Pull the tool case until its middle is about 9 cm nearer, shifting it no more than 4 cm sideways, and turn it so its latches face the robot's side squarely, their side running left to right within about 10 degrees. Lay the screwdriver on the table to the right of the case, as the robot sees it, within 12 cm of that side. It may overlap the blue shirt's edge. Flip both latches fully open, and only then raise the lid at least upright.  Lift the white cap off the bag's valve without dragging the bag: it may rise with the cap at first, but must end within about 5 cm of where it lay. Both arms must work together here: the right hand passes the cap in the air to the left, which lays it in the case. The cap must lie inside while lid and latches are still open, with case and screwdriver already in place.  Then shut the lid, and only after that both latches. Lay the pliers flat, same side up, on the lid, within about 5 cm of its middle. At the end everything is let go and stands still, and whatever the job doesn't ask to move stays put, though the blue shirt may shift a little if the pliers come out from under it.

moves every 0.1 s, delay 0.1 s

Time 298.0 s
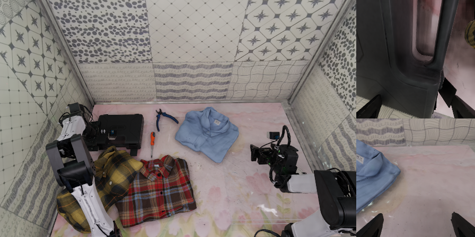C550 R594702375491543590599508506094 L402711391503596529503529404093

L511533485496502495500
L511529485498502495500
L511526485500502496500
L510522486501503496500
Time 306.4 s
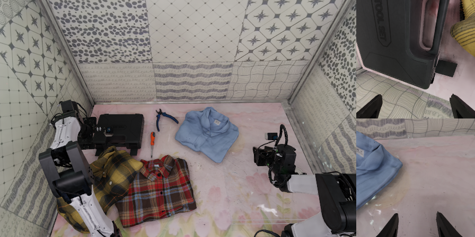C550 R590703373489550586599512506046 L402698389503592540506539408093

R468476496488503513470 L503502501504482488500
R473483494487504513483 L503503499503483488500
R472485495488504513489 L503503497503483489500
R470482497491504513493 L502501498504483489500
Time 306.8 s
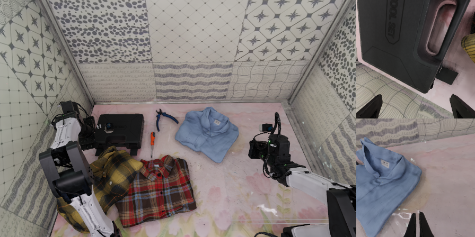C550 R579693374482554582597525505003 L403699390504591542524540411093

R469478500493504513500 L502500498504483489500
R466480502495504513500 L501496498505483489500
R463482504496504513500 L500494499505483490500
R460487505496504514500 L499493498505483490500
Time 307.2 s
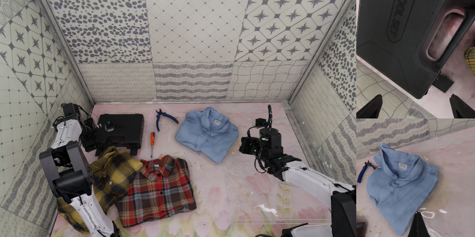C550 R567687375475555579593537504000 L404701389506590542541536416093

R459494506495504513500 L499491498506483491500
R459499507495504513500 L499491498506483491500
R459501507496504513500 L499490498506484491500
R469499507497504511500 L498488499506487493500
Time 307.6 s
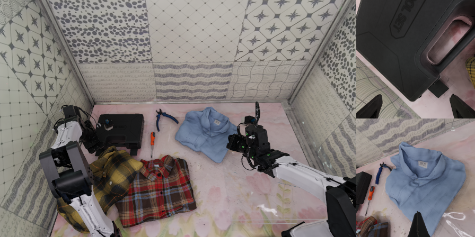C550 R553685376468555577587549502000 L404703388506590543556532424093

R468497508498504511500 L498487499506487493500
R464495509498503512500 L498488498506486492500
R456496508497502513500 L499488498507485492500
R465497507498502510500 L498489498506487493500
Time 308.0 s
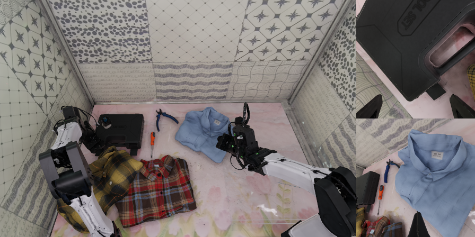C550 R542687376462556574582557498000 L404703388506589545567529432093

R465497506497502510500 L498488499506487493500
R463498506497502511500 L498487500507487493500
R456499507496502512500 L498489499507485492500
R464499505497502510500 L498489498506488494500
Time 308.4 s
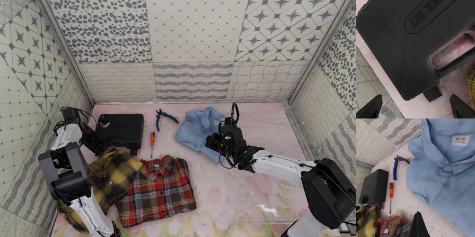C550 R530688377456556571576565496000 L404704388506589546577525441093

R464499505496502511500 L498488499506487494500
R462499506496502511500 L498488500507486493500
R455500506495501512500 L498488499507485492500
R463500504496501510500 L498488499506488494500
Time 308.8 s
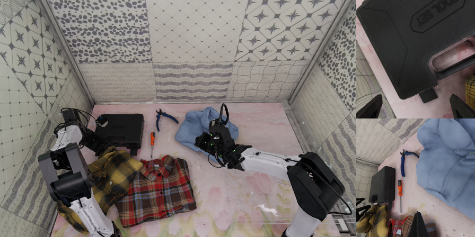C550 R518690378451555568570571492000 L404704387506588547585521451093

R463501503496501510500 L497487500506487494500
R461501503495501511500 L497488499507486494500
R453502504495500513500 L498489498507485493500
R462502502496500510500 L497488499506488494500
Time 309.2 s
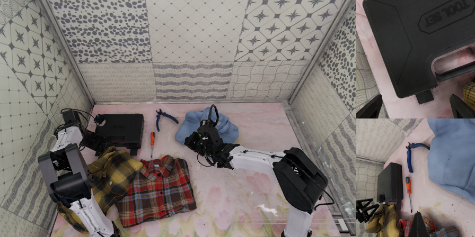C550 R507692378446554565563577488000 L405705387505587549591516462093

R462503501495500510500 L496487500507487494500
R460502502494500511500 L496487500507486494500
R452503502494499512500 L497488499507485493500
R462504500495499510500 L497488500506488495500
